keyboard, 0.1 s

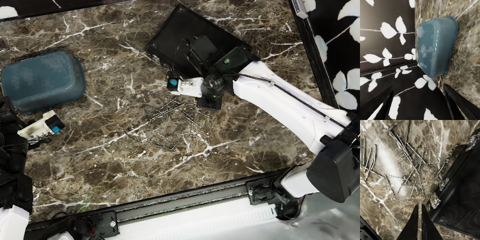R 73 660 196, -15 99 2, 14 0 99, 7. L -415 592 133, -28 45 85, 13 90 -43, 92. Camera 747, 1 98 19, 100 -1 0

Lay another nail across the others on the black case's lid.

R> a2 f4 s13 q2 l1 x1
